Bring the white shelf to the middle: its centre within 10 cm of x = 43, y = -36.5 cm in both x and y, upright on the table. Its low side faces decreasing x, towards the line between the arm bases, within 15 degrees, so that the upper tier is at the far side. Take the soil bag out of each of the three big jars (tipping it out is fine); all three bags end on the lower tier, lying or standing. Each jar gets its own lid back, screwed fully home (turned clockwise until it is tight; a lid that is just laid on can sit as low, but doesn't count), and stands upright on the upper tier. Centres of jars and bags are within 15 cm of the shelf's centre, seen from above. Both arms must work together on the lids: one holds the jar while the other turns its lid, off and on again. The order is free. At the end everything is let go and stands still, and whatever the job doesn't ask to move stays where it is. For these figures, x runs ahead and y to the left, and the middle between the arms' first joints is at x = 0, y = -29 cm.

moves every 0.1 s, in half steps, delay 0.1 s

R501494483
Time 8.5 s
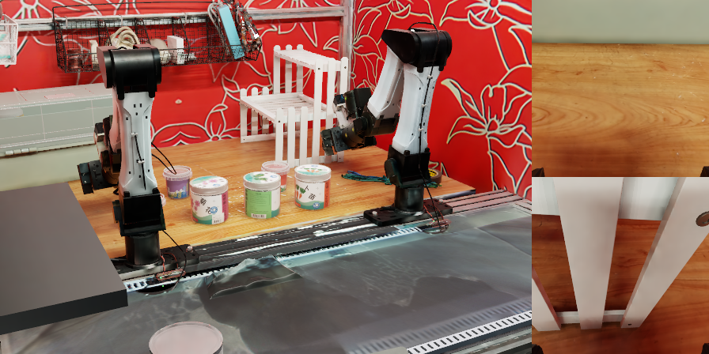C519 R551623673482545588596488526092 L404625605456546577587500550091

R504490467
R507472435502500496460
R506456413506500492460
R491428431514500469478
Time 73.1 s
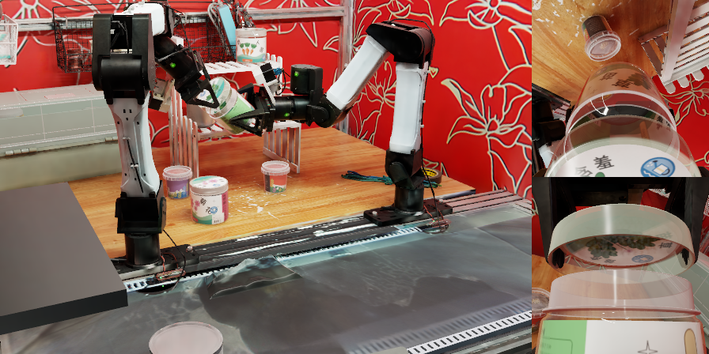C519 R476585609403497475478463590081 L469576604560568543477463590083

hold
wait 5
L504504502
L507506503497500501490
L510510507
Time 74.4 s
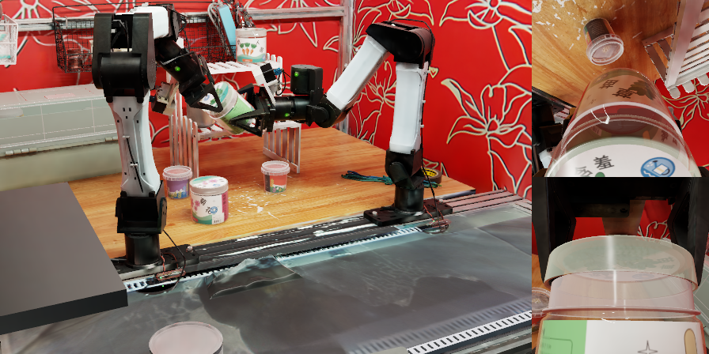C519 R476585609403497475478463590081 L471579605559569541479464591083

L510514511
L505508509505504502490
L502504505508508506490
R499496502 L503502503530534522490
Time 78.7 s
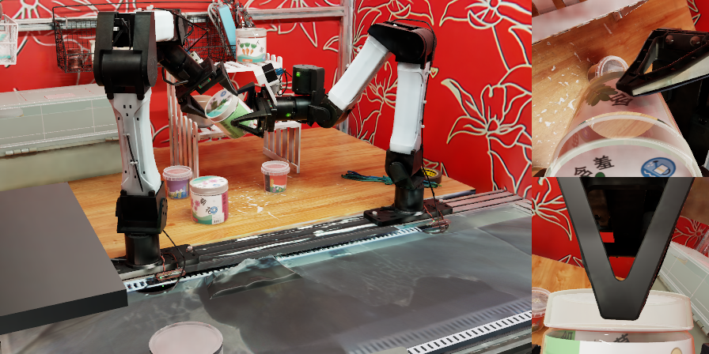C519 R478584609403497477480462590091 L473582608558571539579439493083

R563514491502534477500 L505506502443432481490
R554524478498552464500 L505512504426408480490
R544540476495566452500 L504522506412394481490
R531566490490572443500 L497530503410382482490
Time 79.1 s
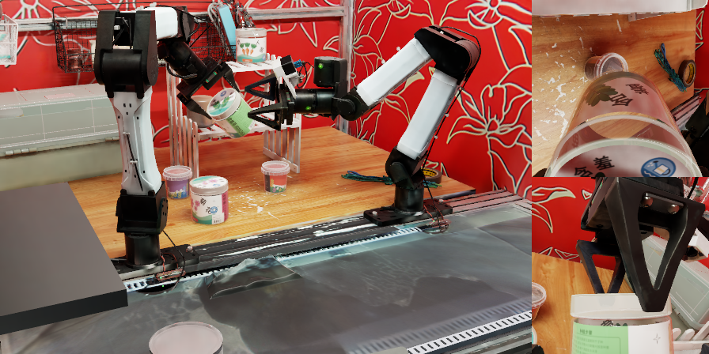C519 R489578605400499494495459591091 L475582608554575538570435530083

R526588511488578438500 L492534499412376487490
R504588537493564447500 L488530493427392492490
R489566545497550462500 L486524492443412497490
R484540546498534479500 L484518493462440501490
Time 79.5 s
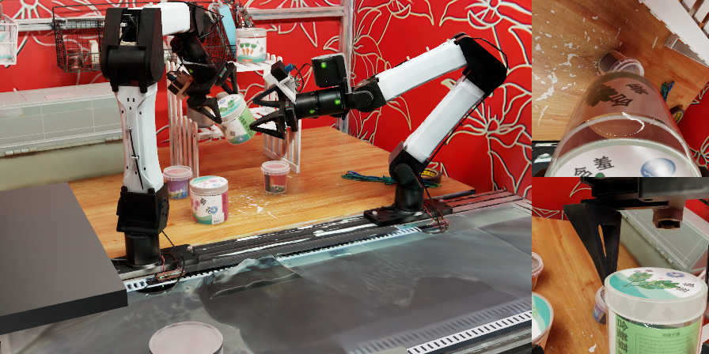C519 R491586601404522520511461591091 L476585609543584532537451579083

R480518531498518490500 L487512494477462503490
R484498512498508499500 L492510494485478504490
R483486504 L493508495489486506490
R487482501 L493506495490490507490
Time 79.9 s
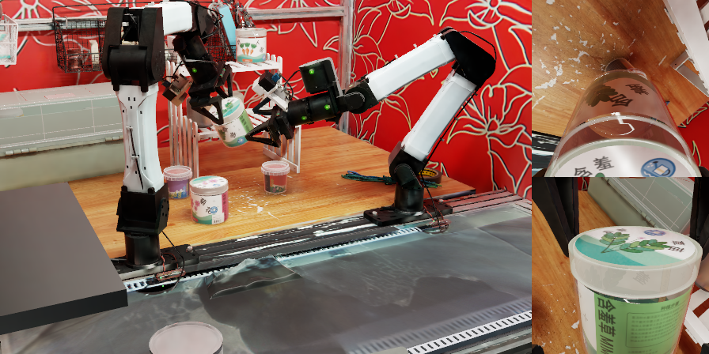C519 R490592607410530532518459590091 L475586608539587531521459589083

R487482499 L493506495492492508490
R486482496498498505500 L495506498493496506490
R486482496496496505500 L496506498497498503490
R489484495496496505500 L498504499
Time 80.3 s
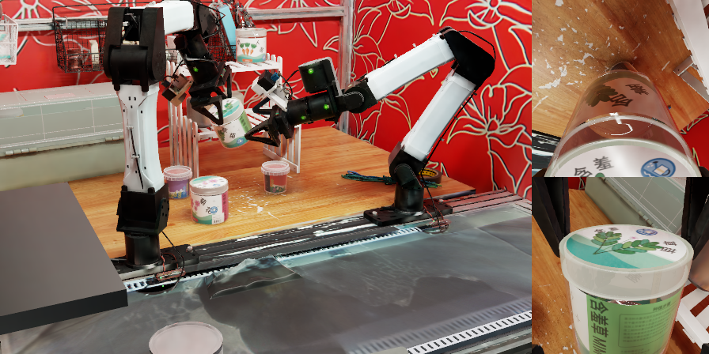C519 R489592607410529532519459589091 L475587608536588529519462591083

R493490495
R497498497
hold
hold
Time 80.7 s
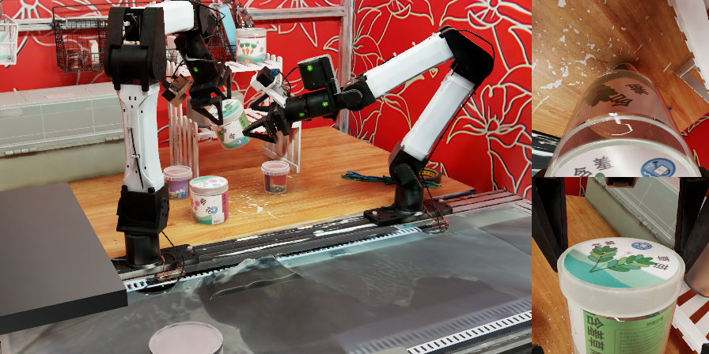C519 R488590607409528531519461590091 L475587608536589529519463591083

hold
hold
hold
hold
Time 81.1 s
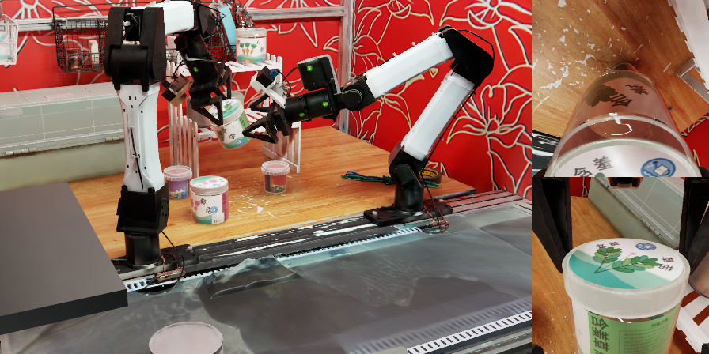C519 R488590606409529530518461590091 L475587608536589529519463591083

R491502505
R482502507501500503500
R463506514500500504500
R449508521501500507500
R446504524501500507500
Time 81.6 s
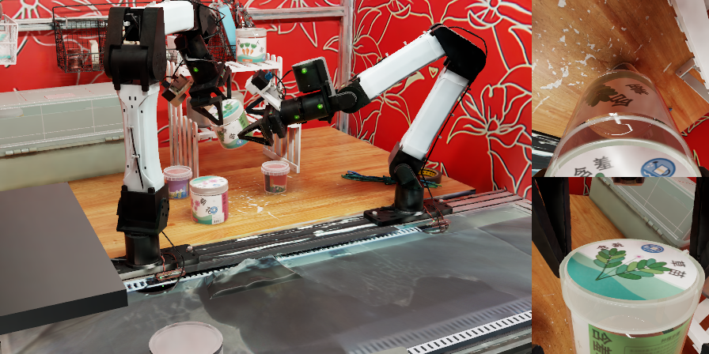C519 R484592607409529530517462591091 L475587608536589529519463591083

R447498520502500510500
R463486514502500510500
R474484510503500508500
R489486506502500505500
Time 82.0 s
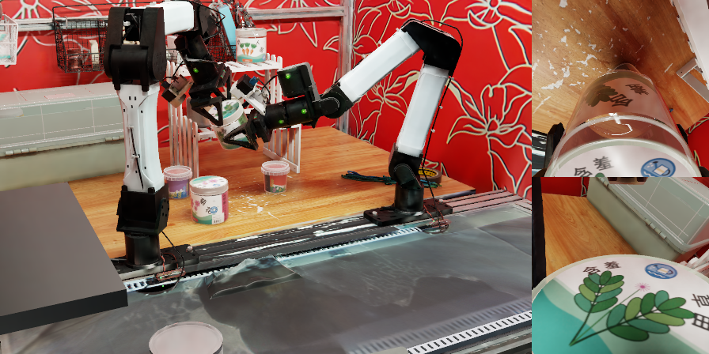C519 R477595610409528530518462591091 L475587607536589528519463591083

R494492504
R498500504
R500502504
R500502504
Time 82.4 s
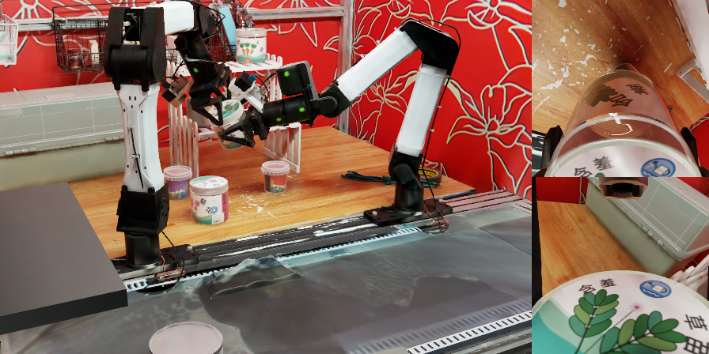C519 R475593610408526530519462591091 L475587608536589529519463591083

R500502504
R500502504
hold
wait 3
R500500500502500501479
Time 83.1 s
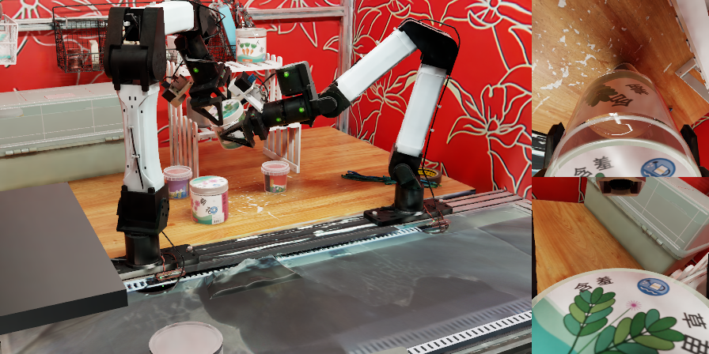C519 R475593611408526530519462591091 L475587608536589529519463591083

R500500500502500501479
R500500500502500501489
R502500501500500500489
R502502501500500500489
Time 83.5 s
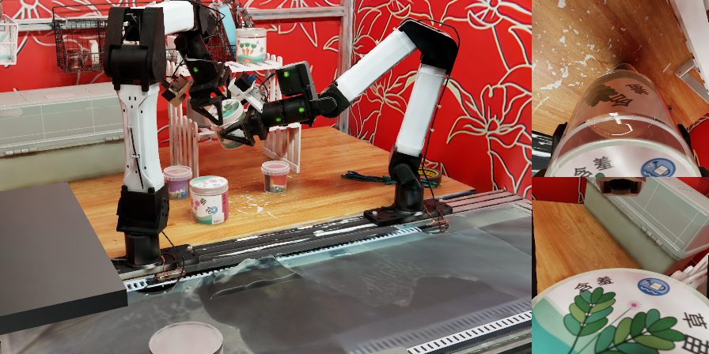C519 R475593611408526530519462591082 L475587608536589529519463591083

R503502499 L498502499497500501514
L498502499497500501509
L498502499497500501507
hold
